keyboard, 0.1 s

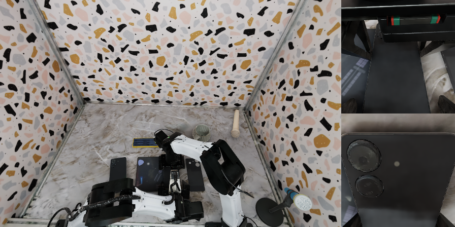R 27 813 367, 1 100 0, 100 -1 6, 80. L 34 802 287, -5 53 85, 100 1 5, 94. Camera 831, 2 74 68, 100 -3 0

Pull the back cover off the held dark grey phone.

R> x20
